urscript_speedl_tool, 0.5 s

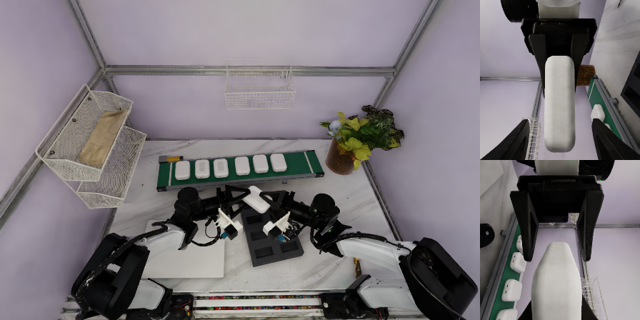R 83 659 388, -91 1 42, -1 -100 1, 27. L 27 660 388, 96 1 28, -1 100 -1, 61. Camera 887, 1 77 64, 100 -1 0

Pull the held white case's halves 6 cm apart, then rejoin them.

speedl(in_tool([-0.001, -0.001, 0.000, 0.00, -0.01, 0.00]), a=5) # right
rq_move(222) # right
speedl(in_tool([0.023, 0.001, 0.014, 0.00, 0.05, 0.00]), a=5) # left
rq_move(222) # left
